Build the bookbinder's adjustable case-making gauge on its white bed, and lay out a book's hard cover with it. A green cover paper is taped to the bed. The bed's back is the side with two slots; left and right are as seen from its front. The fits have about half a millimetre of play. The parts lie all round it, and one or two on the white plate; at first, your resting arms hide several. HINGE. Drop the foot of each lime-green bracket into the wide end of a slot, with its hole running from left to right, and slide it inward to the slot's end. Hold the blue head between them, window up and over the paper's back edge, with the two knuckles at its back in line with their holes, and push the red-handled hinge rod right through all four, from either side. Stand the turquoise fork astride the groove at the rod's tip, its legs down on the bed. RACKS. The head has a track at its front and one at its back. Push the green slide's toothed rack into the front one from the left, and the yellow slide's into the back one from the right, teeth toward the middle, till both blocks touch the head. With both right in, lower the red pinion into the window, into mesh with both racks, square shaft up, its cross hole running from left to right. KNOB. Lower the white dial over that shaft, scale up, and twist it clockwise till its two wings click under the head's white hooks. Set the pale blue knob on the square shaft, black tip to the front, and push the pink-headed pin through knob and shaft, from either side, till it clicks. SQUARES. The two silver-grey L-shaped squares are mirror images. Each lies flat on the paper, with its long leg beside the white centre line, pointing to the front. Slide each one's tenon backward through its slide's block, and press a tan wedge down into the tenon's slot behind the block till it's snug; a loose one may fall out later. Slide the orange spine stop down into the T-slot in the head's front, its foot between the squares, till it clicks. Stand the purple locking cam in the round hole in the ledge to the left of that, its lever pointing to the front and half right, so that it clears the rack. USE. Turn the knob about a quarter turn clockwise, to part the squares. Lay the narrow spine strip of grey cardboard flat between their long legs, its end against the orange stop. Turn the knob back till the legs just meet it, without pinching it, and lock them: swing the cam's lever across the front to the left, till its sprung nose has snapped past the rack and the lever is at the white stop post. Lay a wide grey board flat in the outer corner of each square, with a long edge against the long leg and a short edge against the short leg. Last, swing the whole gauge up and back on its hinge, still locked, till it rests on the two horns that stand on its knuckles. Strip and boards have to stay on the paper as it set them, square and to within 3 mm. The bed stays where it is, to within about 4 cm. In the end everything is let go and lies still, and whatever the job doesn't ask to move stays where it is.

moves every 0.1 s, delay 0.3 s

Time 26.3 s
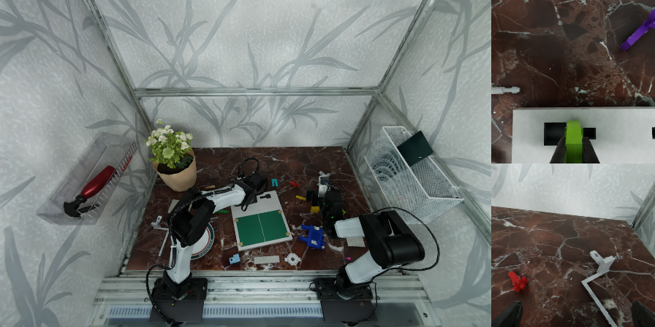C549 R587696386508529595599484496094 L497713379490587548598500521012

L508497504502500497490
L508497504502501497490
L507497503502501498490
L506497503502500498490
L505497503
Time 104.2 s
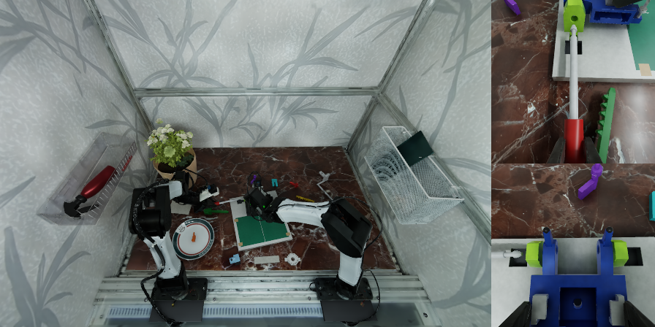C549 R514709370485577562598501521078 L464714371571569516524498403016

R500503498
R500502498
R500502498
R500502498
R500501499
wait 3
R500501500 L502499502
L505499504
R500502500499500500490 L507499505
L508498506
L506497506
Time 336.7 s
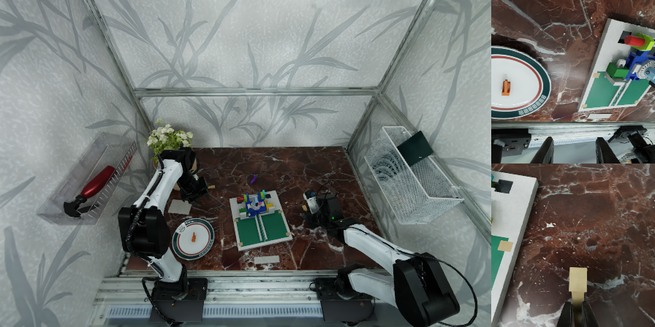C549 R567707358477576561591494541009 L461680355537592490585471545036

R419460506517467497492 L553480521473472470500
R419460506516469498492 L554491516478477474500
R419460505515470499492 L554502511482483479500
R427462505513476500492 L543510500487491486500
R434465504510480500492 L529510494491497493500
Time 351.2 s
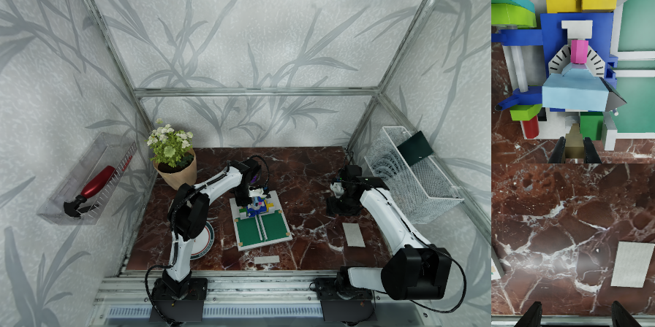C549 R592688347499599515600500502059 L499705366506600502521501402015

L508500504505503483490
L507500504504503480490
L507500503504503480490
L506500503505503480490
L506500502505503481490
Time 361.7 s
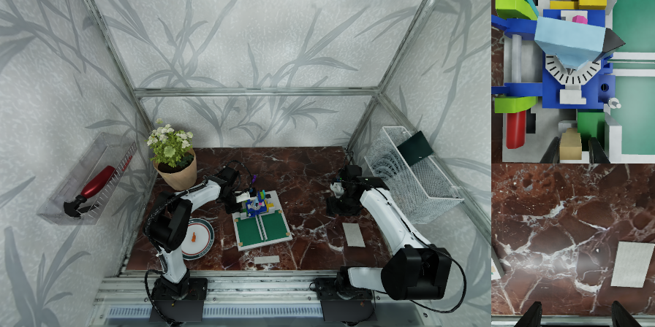C549 R592688347499599515600500502059 L495710364540591510525500403024

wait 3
L497498497498501501500
L494495494497501501500
L490490491496501502500
L487486486495502503500
L478480487495504506500
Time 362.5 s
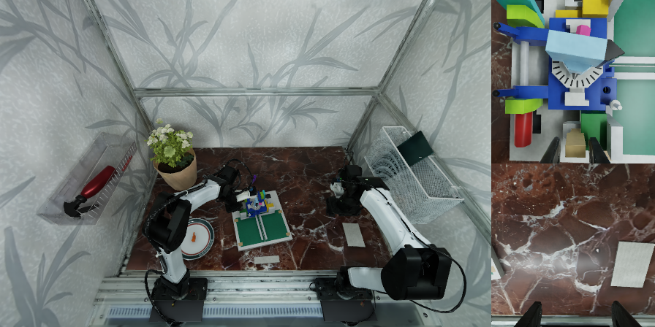C549 R592688347499599515600500502059 L495709365541590511525501403024

L469477488494505509500
L450484506493506517500
L433494522491507525500
L423509536489507531500
L420525538485507535500
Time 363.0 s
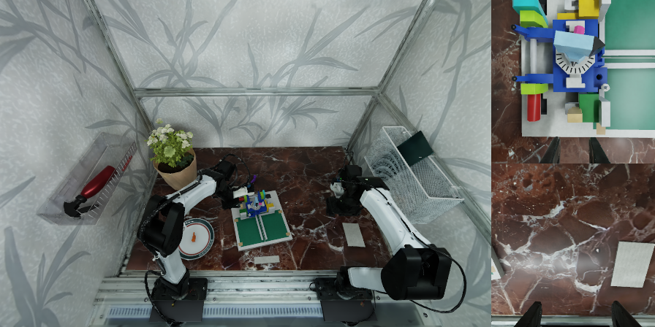C549 R592688347499599515600500502059 L489698365537592510522502402024

L423533535483508535505
L427529537485508533505
L436533538489506527500
L443540537491504523500
L462544516490502515500
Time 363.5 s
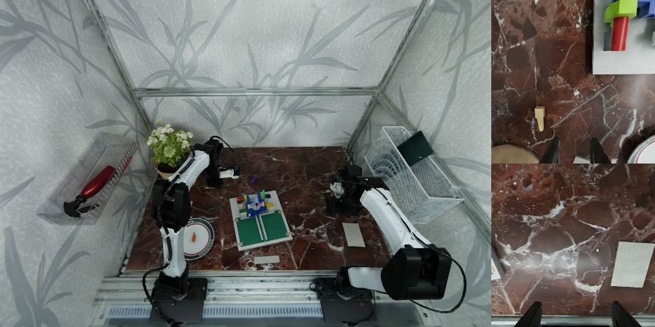C549 R592688347499599515600500502059 L467697388509599508519506402027

L478546499489502509500
L489535486489502505500
L494525487491502503500
L494521490492501503500
L495520490493501503500
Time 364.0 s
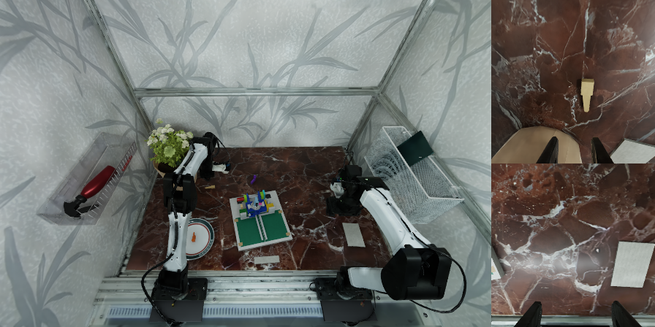C549 R592688347499599515600500502059 L452706403491599507516508402028

L494520490493501503500
L495520490492501503500
L495518491493501502500
L496514492494501502500
L497507494496500501500
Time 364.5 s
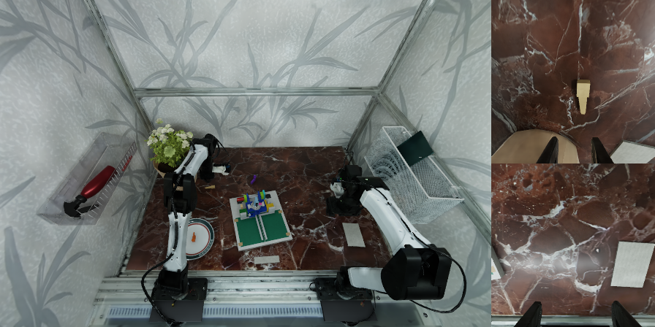C549 R592688347499599515600500502059 L452708402490599505516507401028

L498501496
L498500497
L499500498
hold
hold
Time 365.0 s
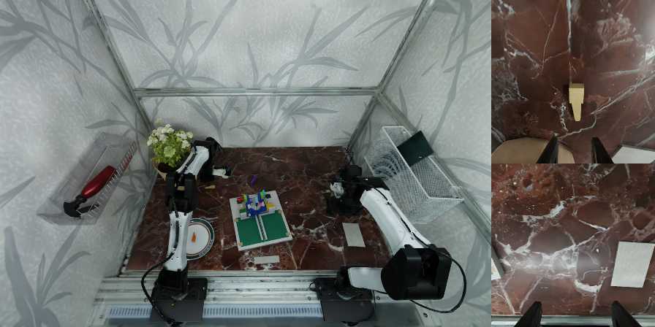C549 R592688347499599515600500502059 L451712400488599500515502401028

hold
L500499502
L500499502
L500499502
L501499502
L501499501
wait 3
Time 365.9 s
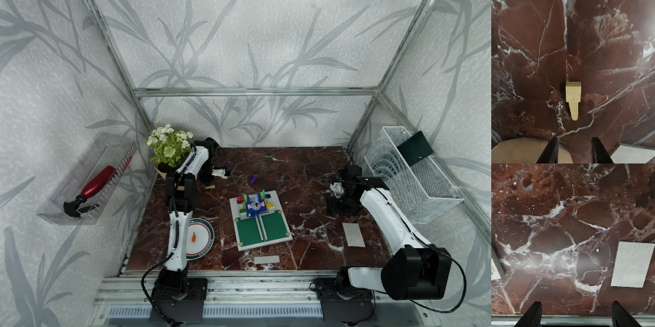C549 R592688347499599515600500502059 L451712400488599499515501401028

L501505503502500500500
L501509506503500500500
L500517505503500500500
L499521504
L498522502
L498519503502500500500
L497514502501500500500
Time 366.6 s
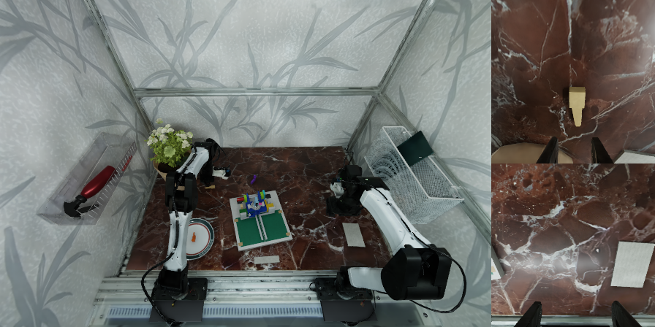C549 R592688347499599515600500502059 L451716400488599500515502401028

L497511501
L498509499
L499508498
L499504500
L499503500
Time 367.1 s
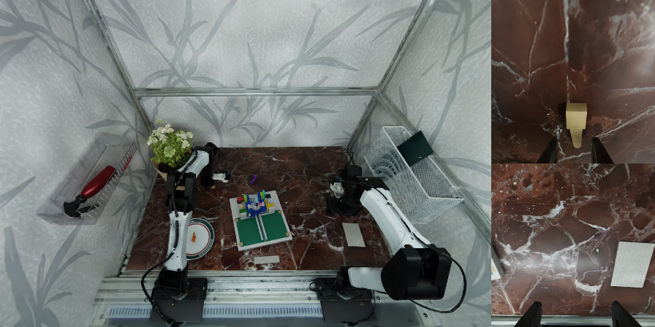C549 R592688347499599515600500502059 L450721400488599500516502401028

L499503500
L499503500
hold
hold
L499501499499500500472
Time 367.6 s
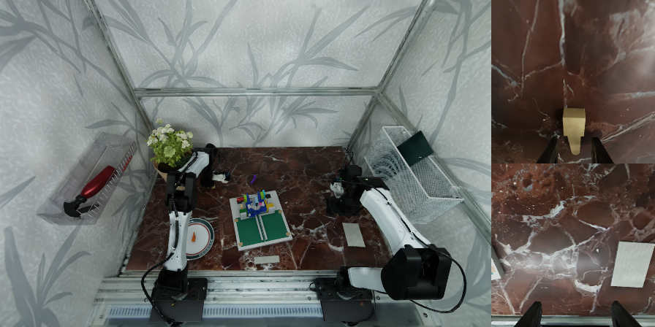C549 R592688347499599515600500502059 L450722400489599500515502401028

L499500499499500500472
L500500499499500500488
L500500499499500500492
L500500499499500500492
L500500499499500500492
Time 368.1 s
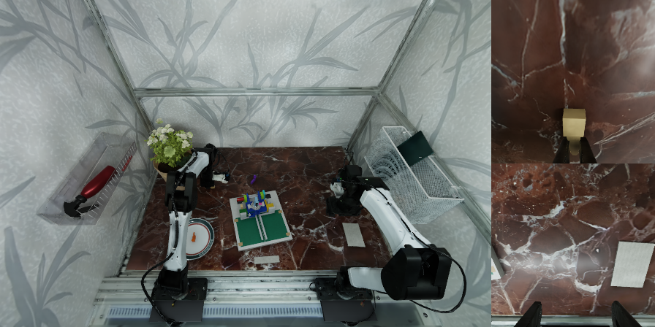C549 R592688347499599515600500502059 L450722400489599501515502401009

hold
hold
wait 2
R484496506502492503500 L504493496498500498492
R468491512503484507500 L509486493497501495492
R448483520507472511500 L531468490499501480492
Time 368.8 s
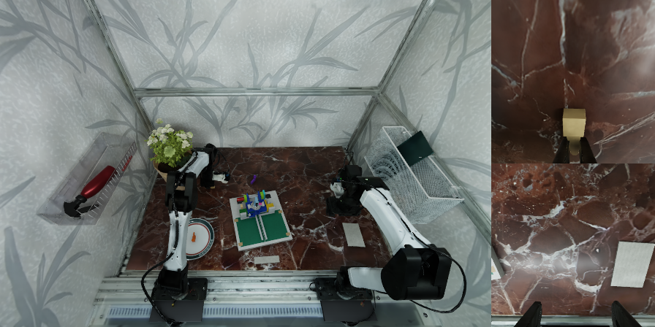C549 R592688347499599515600500502059 L450722400489599500515502401009

R436476528510463515500 L552452488502502466492
R434474529512458516475 L567444486505503455492
R435475528513456517475 L574436486509503450492
R438477524513456517486 L573438486510503448492
R440477522513455517500 L571444488510503447492
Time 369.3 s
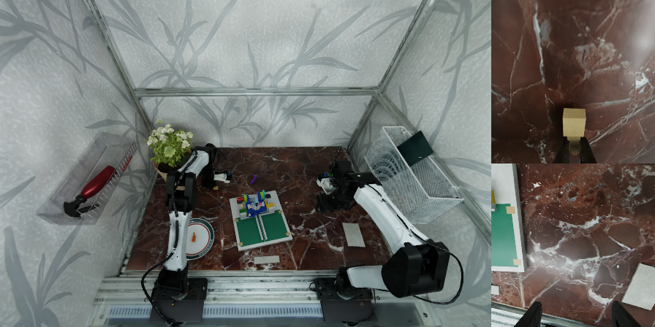C549 R576682353484597519594509533049 L459718396509599494514493401009

R441477521512455517500 L569448490510503446492
R441476520512455517500 L567448490510503446492
R440476517512456517500 L567442493512502445492
R440477514511456518500 L566435496514502445492
R436478516511458517500 L567430494515503446492
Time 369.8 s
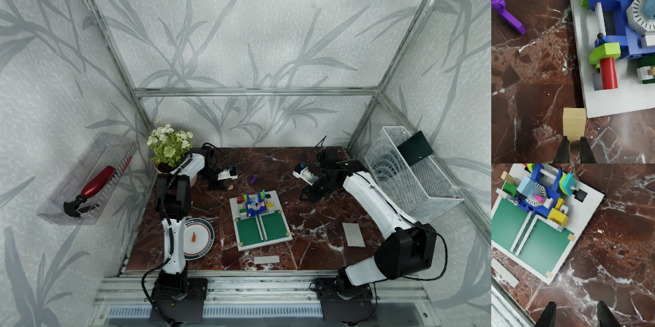C549 R555675362458589516562516577035 L481707386561579495509486401009

R432479520511459517500 L568425491515505447492
R434493518509467514500 L564428483514507453492
R440506514507475511500 L558429478513507458492
R459516502501486507500 L546447473509506469492
R472515498499492504500 L540464468505506477492
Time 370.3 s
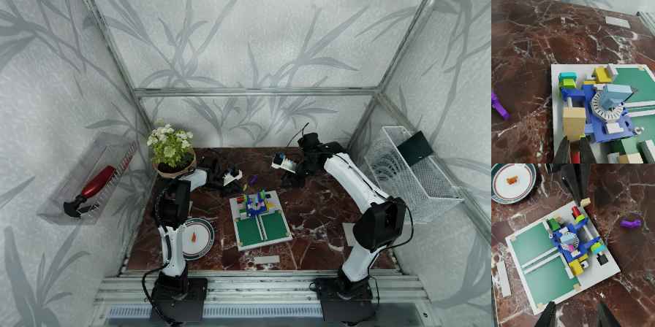C549 R531668373439579503516509598035 L501699380592538500506485401009

R484507498499496504500 L530467472506506483492
R490505498499498503500 L519464483508506487492
R492505498498498503500 L510462494510505489492
R492504498498498503500 L506468493509505492492
R492503498498498503500 L505473492509504493492
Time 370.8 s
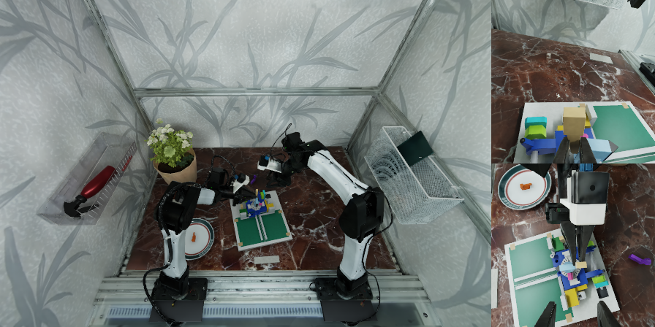C549 R522672374437577498505507600035 L513696373598519499503481402009

R493503498498498503500 L505476492508504494492
R494503498498498502500 L504477493509504495492
R495504498497499501500 L503479497509503496492
R497504498 L501486500506501498492
R499502499 L500495501503500499492
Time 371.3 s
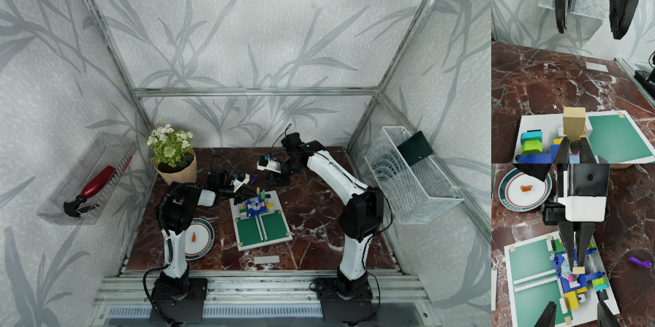C549 R521672373435576497504508600035 L514692372599514497499483401009

L500502501
L500503501
L500504501
L500504501
L500504501
